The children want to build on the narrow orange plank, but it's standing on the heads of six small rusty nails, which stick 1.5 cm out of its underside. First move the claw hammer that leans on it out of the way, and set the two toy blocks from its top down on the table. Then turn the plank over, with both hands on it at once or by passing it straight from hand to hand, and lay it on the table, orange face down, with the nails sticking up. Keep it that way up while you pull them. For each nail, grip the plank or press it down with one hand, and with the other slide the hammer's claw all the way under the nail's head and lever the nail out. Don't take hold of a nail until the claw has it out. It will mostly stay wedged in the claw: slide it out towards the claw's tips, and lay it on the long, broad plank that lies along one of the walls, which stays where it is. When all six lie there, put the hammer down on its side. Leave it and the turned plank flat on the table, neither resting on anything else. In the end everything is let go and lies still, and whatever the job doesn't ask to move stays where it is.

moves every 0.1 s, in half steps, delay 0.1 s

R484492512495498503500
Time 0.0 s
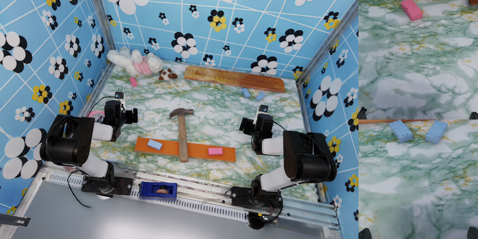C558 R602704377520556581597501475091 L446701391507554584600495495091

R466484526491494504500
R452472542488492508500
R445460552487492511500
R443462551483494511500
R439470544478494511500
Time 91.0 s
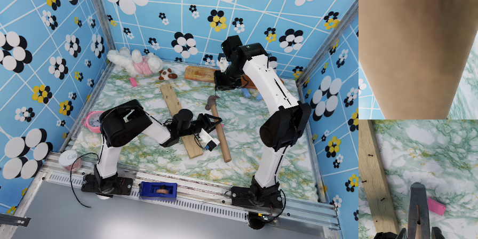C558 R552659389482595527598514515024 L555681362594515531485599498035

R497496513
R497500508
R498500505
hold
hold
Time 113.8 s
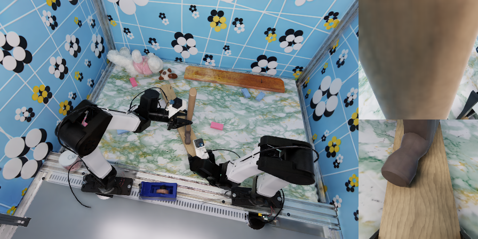C558 R530712339471557577593500536065 L524674360598520500499506400035

L496482491519492497490
R499500503500502500521 L496480500513492498490
R499500503500502500521 L496476502512492496490
R501494502502502499516 L496472502512494496490
R513490503504504496500 L499466503512494496490
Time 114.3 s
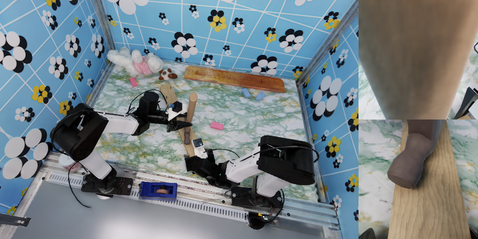C558 R527711338468558575593503538084 L523673358598521502500511401035

R515476504504504496500 L499462503511494495490
R514460506504504496500 L500458504511494495490
R514448506504504496500 L501454506513494494490
R516448505505504491500 L504450507513496494490
R522444505503504487500 L504420509519496493490
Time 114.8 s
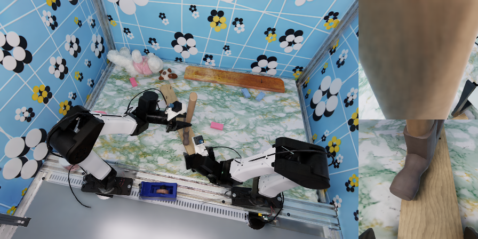C558 R526704339465556575592506538085 L523673357597523502500510400035

R529442505502506486500 L504388509522496491490
R549446518496506484500 L502392508539496494490
R564456531494506483500 L499410507554496496490
R577474538490506480500 L496446506561496501490
R575484534488502479500 L495474507561494506490
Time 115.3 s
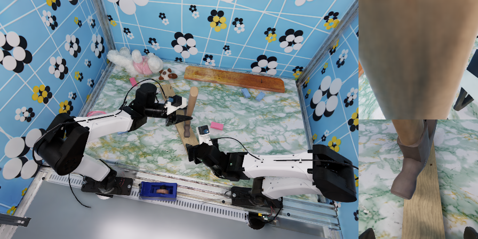C558 R530689342466556576593510535085 L523660357598521505500524403035

R566488530486498480500 L495478509563494506490
R562486530487498482500 L494470510569494504490
R556486528488496486500 L493464508572494502490
R554486527488496486500 L493462508574494501490
R553484525488496488500 L492468506572494502490
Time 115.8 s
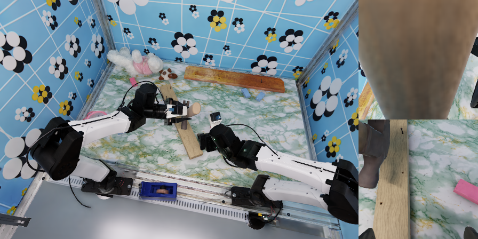C558 R542684350471563572595509530085 L522660358596525511496552415035

R551480526488496488500 L489474505572494502490
R549478527488494490460 L492480506571494503490
R550480524488494490460 L493478508571492503490
R550482524488494490460 L515484513574492501490
R550482524487494491478 L535490516575492498490
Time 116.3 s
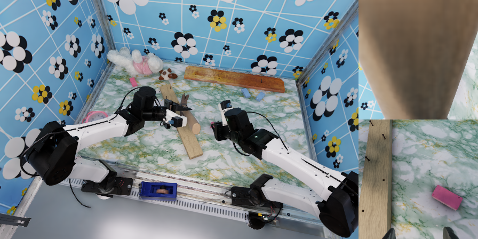C558 R552679358473568568596510528042 L521660357595526517490577437035

R548484525486494489487 L557498521572494496490
R546488524484494490500 L570512528562492494490
R535494516487494491500 L558508532552488492490
R538494517487494491500 L558498536550486489490
R543492519485496492500 L562484536550486484490
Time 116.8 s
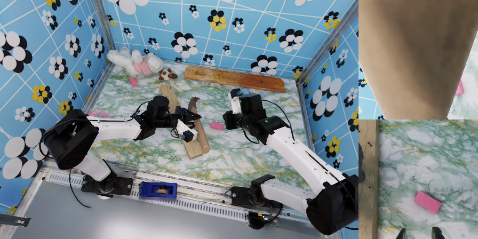C558 R561673364475573564596511526025 L531671356594529520481590460035

R541492520487498491500 L561472537548488480490
R544486525485498492500 L569468535547490479490
R545486527483496493500 L575460539551490477490
R545488527483498493500 L573448540549488473490
R530488525481496494500 L571450536547488474490
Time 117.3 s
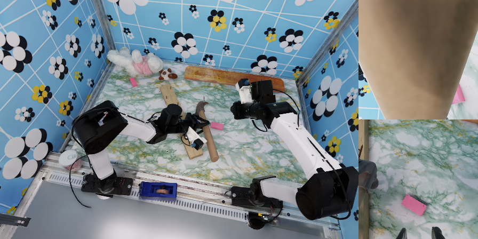C558 R569668371477577559597512523025 L543683358593530522476594475035

R514494520479496493500 L564452535546488475490
R510494520479498495500 L562452534543488474490
R509500513481500494500 L552450532539488476490
R504504509481502494500 L534440528532488475490
R497508508481502494500 L520430526528488475490
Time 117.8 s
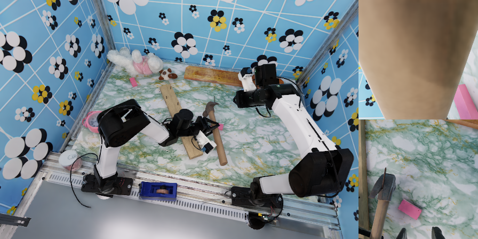C558 R571663378477582553596513523025 L553689360593527525475596489035

R495508507484502495500 L512424525522488473490
R496510504484502495500 L512424523521490474490
R494510501486502494500 L511426522519490475490
R493510504486504494500 L511428522519490475490
R496510504488504493500 L510432520517492476490
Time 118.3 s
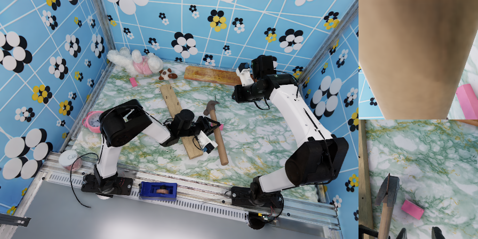C558 R569661381476585548596514522025 L554688361593525527476597492035

R498512505488504493500 L509440513515494477490
R503514501490504494500 L506452508511496481490
R505514497492504493500 L504464503509498487490
R506514495492504493500 L503478501505500491490
R507514496494502492500 L502488499
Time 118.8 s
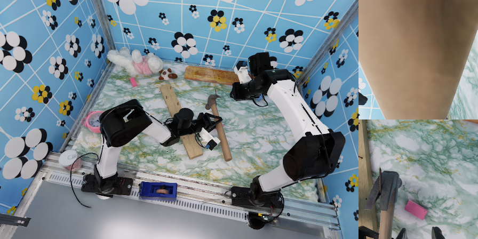C558 R568661382476586545597516521025 L555681363593515532485599498035

R508514498494502492500 L500494500
R508514498494502492500
R506512499495502494500
R504508498 L499504498
R504502498 L499504498
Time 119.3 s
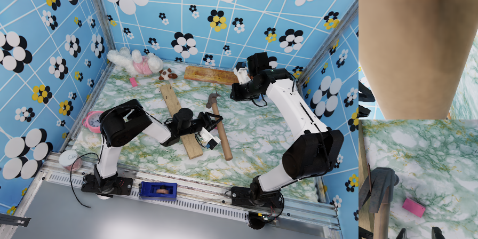C558 R568662382479588543597514520024 L555679363594513532487599499035

hold
hold
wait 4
R474492515494502501500
R456486528489504501500
R454488529489504501500
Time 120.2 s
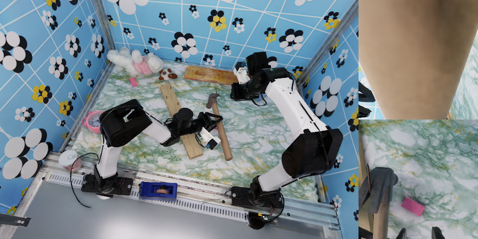C558 R567662383480588542597513519024 L555679363594513532487599499035

R462498519484506499500
R472502507481508498500
R471500510481506498500
R478504504486506498500
R484506499486504498500
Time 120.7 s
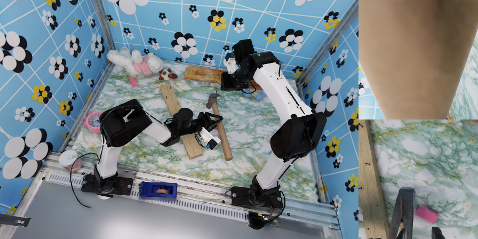C558 R558658390479590537597515517024 L556679363594513532487599499035

R487508497486504498500
R487504502488504499500
R487506502490504498500
R488508499490504498500
R487506500490502498500
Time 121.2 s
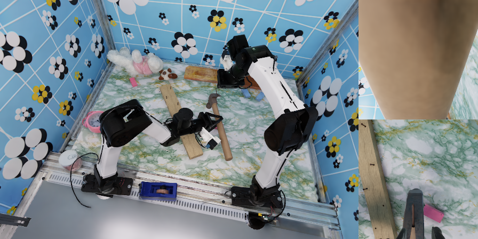C558 R554658391480592533598516515024 L556679363594513532487599499035

R489506501490502498500
R495508498492502497500
R499510494492502497500
R501512493495502498500
R502510495
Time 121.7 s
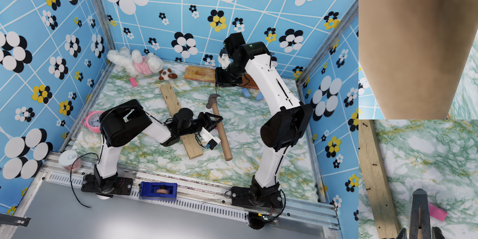C558 R553657392480593531598516514024 L555679363594513532487599498035

R501510497
R501510497
R501510497
R501510497
R501510497
R501506497
